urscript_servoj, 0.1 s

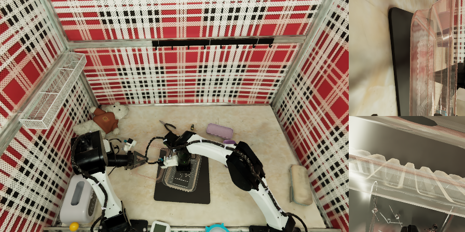R joints 53 134 109 -65 -4 -38, 259 68 33, -6 5 -100, 100 3 -6, 2. L joints 23 116 54 -47 65 31, 295 261 49, 21 -90 -39, -9 -41 91, 48. Camera -148 64 899, 66 5 -75, 5 -100 -3
servoj([0.9264, 2.3453, 1.9100, -1.1294, -0.0753, -0.6660]) # right
rq_move(251) # right
servoj([0.3956, 2.0190, 0.9428, -0.8227, 1.1357, 0.5414]) # left
rq_move(126) # left

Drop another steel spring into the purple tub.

servoj([0.9152, 2.2782, 1.9209, -1.1482, -0.0687, -0.6713]) # right
rq_move(255) # right
